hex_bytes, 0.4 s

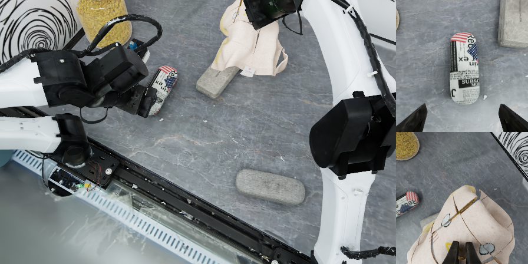R 124 500 529, -31 80 51, 85 -1 53, 9. L -142 610 389, 25 82 52, 90 1 -45, 87. Camera 713, 1 91 42, 100 -1 0

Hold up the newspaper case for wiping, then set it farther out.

7FA7FE80E800800800FFF7FD8037FD8008008000EF
